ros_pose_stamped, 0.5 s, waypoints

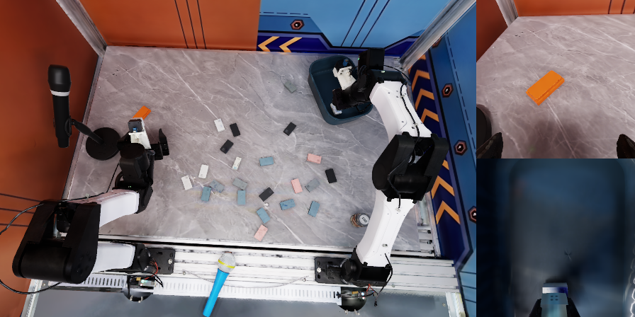R 540 -297 45, 33 11 -94, 32 -95 0, 19. L 374 331 74, 89 24 -39, 21 -97 -12, 94. Camera 67 18 818, 31 2 -95, 5 -100 0
right_pose: {position: {x: 0.5403, y: -0.2969, z: 0.0453}, orientation: {x: -0.971, y: -0.161, z: -0.176, w: 0.029}}
right_gripper: {position: 0.0191}
left_pose: {position: {x: 0.3742, y: 0.3310, z: 0.0741}, orientation: {x: -0.833, y: -0.053, z: -0.540, w: 0.108}}
left_gripper: {position: 0.0936}

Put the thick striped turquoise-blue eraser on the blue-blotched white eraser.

right_pose: {position: {x: 0.5392, y: -0.2961, z: 0.0359}, orientation: {x: -0.972, y: -0.158, z: -0.170, w: 0.026}}
right_gripper: {position: 0.0121}
left_pose: {position: {x: 0.3742, y: 0.3310, z: 0.0742}, orientation: {x: -0.833, y: -0.053, z: -0.540, w: 0.108}}
